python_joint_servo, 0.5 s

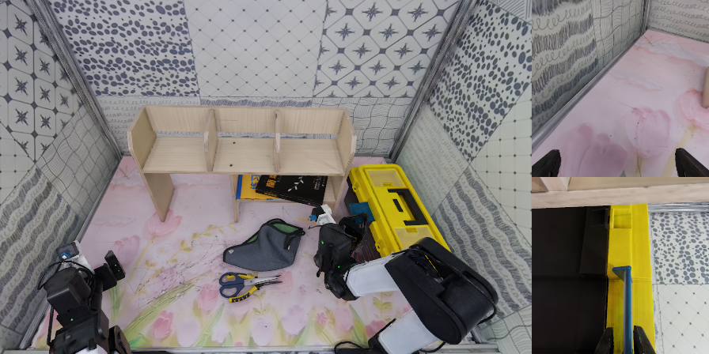R joints 30 88 19 60 75 -80, 319 -301 156, 72 -69 -6, 3 -5 100, 13. L joints 28 14 6 -14 0 0, 212 418 118, 82 43 -38, 47 -88 1, 88. Camera -117 -17 799, 68 -2 -73, -2 -100 1
right.servo_j([0.523, 1.534, 0.336, 1.054, 1.307, -1.401])
right.gripper.move(0.013)
left.servo_j([0.495, 0.240, 0.102, -0.240, 0.008, 0.008])
left.gripper.move(0.088)

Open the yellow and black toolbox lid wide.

right.servo_j([0.504, 1.226, 0.520, 0.215, 1.217, -1.060])
right.gripper.move(0.000)
